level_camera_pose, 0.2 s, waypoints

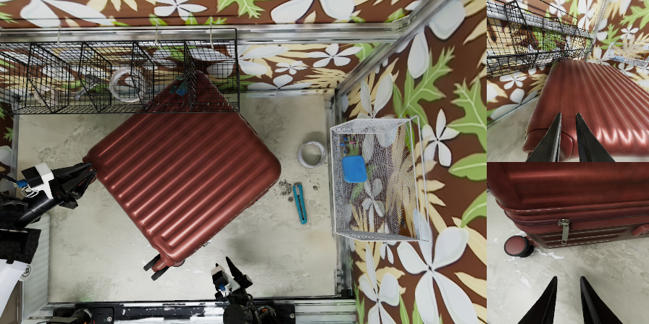R -64 831 -253, -43 59 68, 85 0 53, 31. L -385 660 29, 77 19 60, 63 -17 -76, 19. Camera 933, 0 100 7, 100 0 0
R484708187457559568585500553031 L404665257577519560563483424019

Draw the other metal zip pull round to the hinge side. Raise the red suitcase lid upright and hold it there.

R481697191452545576585500553030 L409663248575525561565487426020
